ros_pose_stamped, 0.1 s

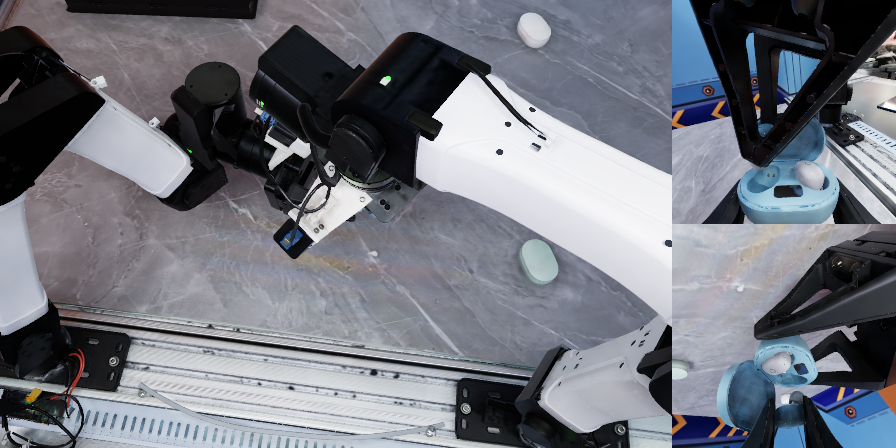R 207 -71 185, 42 -2 -91, 57 78 25, 19. L 206 -55 139, -30 -95 -1, -95 30 -12, 58. Camera -99 -70 701, 42 5 -91, 13 -99 0
right_pose: {position: {x: 0.2068, y: -0.0711, z: 0.1848}, orientation: {x: 0.326, y: 0.920, z: 0.061, w: 0.208}}
right_gripper: {position: 0.0194}
left_pose: {position: {x: 0.2064, y: -0.0547, z: 0.1385}, orientation: {x: 0.384, y: -0.596, z: 0.448, w: 0.544}}
left_gripper: {position: 0.0578}

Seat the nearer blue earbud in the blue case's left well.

right_pose: {position: {x: 0.2077, y: -0.0690, z: 0.1846}, orientation: {x: 0.330, y: 0.918, z: 0.068, w: 0.209}}
right_gripper: {position: 0.0141}
left_pose: {position: {x: 0.2065, y: -0.0548, z: 0.1387}, orientation: {x: 0.384, y: -0.596, z: 0.449, w: 0.544}}
left_gripper: {position: 0.0457}
